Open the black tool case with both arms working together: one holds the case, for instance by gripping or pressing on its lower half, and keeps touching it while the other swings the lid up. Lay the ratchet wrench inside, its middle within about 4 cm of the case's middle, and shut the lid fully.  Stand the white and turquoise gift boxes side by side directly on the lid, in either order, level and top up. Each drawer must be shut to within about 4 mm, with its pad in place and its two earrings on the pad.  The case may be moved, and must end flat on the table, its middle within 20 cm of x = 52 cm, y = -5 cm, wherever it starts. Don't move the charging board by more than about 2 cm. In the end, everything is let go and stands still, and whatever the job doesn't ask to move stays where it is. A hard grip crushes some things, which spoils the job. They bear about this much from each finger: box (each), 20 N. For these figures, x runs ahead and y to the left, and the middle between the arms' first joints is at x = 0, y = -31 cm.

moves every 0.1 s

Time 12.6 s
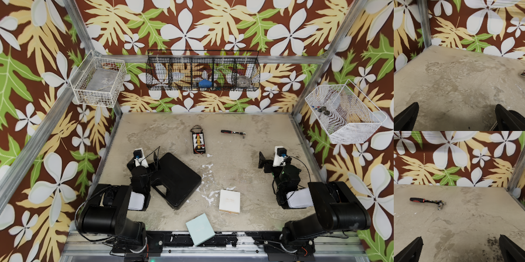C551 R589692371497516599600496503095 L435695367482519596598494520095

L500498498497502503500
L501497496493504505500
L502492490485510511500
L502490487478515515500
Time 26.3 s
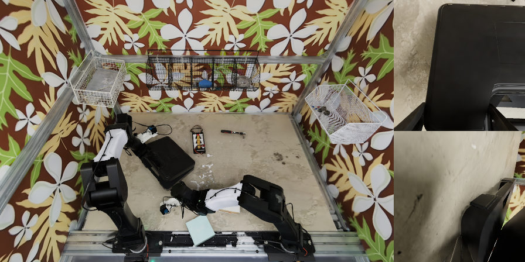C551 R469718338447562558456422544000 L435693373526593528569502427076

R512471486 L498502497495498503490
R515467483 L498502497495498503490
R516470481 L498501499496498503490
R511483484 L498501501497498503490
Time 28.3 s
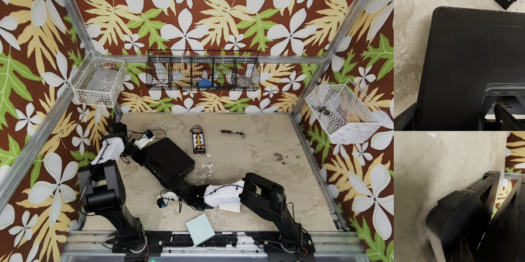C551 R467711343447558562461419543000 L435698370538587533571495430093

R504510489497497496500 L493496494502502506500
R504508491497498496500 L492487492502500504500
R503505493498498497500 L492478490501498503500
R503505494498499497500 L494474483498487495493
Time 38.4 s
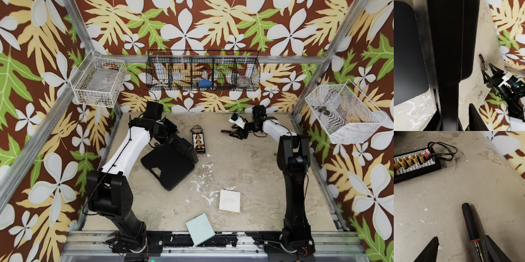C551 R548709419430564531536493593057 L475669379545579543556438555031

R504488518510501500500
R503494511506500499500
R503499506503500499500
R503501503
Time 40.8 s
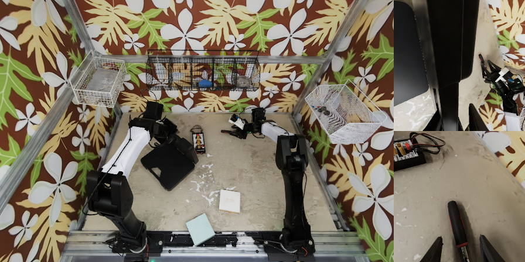C551 R550716424432563538540488591047 L475669380545578543556438555031

R500527503502502501493
R500521503503502501493
R501519502
R501522499
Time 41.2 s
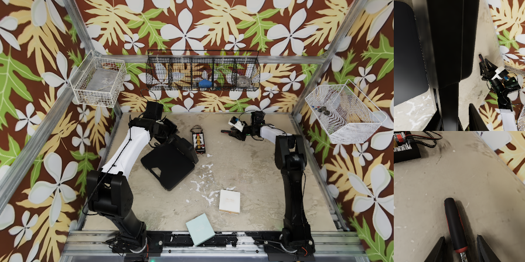C551 R549719425431560541540485590041 L475669380545578543556438555031

R502522497
R502523495496501498500
R502523494495501498460
R502523493495501498460
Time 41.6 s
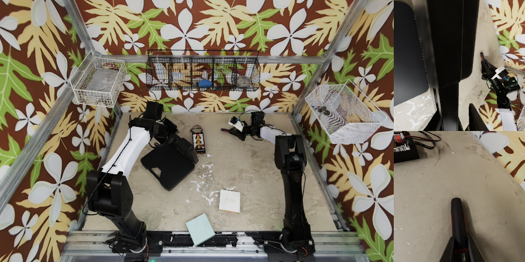C551 R549719426431559542540483590018 L475669380545578543556438555031

R502522493495502498483
R501522492494501499483
R501522492494501499483
R499507493494501499490
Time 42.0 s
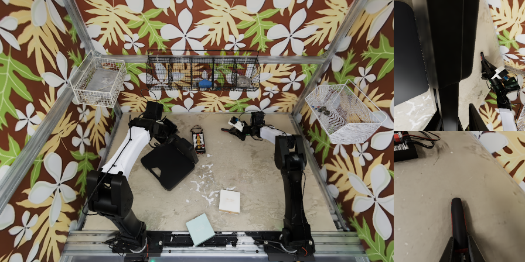C551 R549719426431559543540482590018 L475669380545578543556438555031

R495491495494501499490
R496492495494502499490
R497492497495502499490
R497493497497501499490
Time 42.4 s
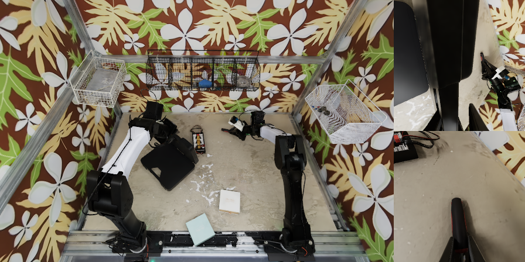C551 R549719426432560541541485590018 L475669380545578543556438555031

R497493498
R496493497
R496493498
R497493498
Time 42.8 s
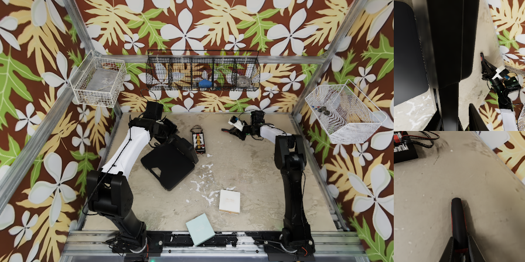C551 R549719425432561541542486590018 L475669380545578543556438555031

R497493499
R497493499
R498493499
R498494499
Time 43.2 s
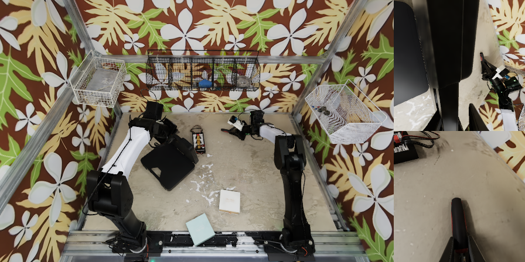C551 R549719425433562540542487590018 L475669380545578543556438555031

R499494500
R500494501
R501495501
R500495501
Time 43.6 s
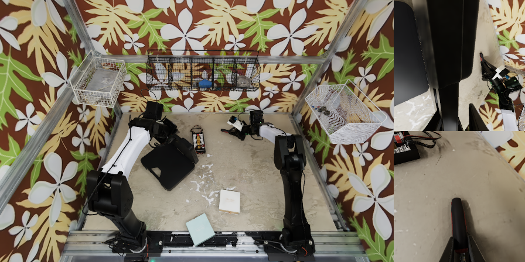C551 R549718424433563539542488590018 L475669380545578543556438555031

R500495501
R501495502
R500495502
R500496502
R500495502
R500495502
R500495502
R500496502
R500496502
R500496502
R500491502
R500486502
R500474502
R500462502
R500450504502500500490
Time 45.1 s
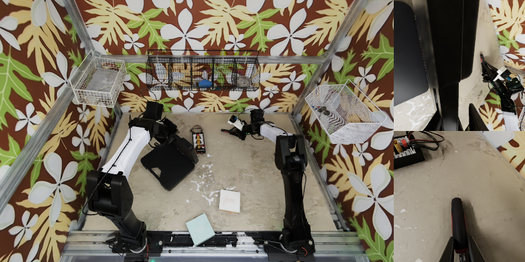C551 R549715423433564538542490590018 L475669380545578543556438555031

R499441506
R499445499503501500490
R499456488
R498471470
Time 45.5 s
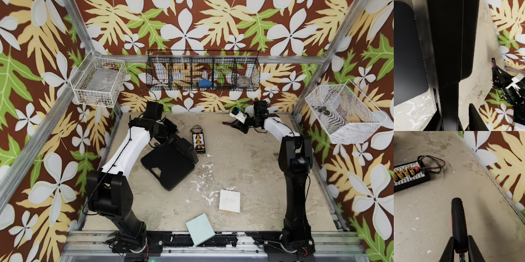C551 R549699422433563540542487590018 L475669380545578543556438555031

R497483456499502500490
R494488443499503500490
R492483440503504501490
R492476440506505501490
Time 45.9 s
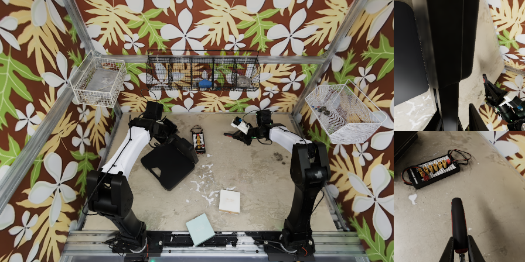C551 R548697398435567536543493590018 L475669380545578543556438555031

R492472443508506501490
R490473447508506501490
R487478449506506501490
R476486454504507501490
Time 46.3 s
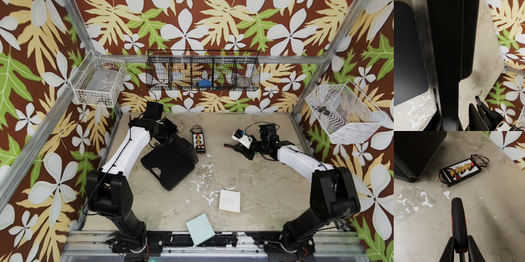C551 R545690374436565541546489588018 L475669380545578543556438555031

R467491459503507501490
R454496467503508501490
R446498474503510501490
R440499479503512501490
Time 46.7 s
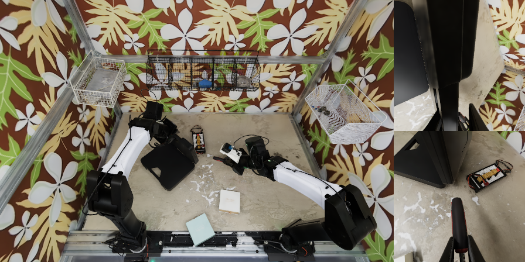C551 R528690357437566540544488589018 L475669380545578543556438555031

R439499483503513502490
R439498485504515503490
R438500487503515503490
R436500487503516503490
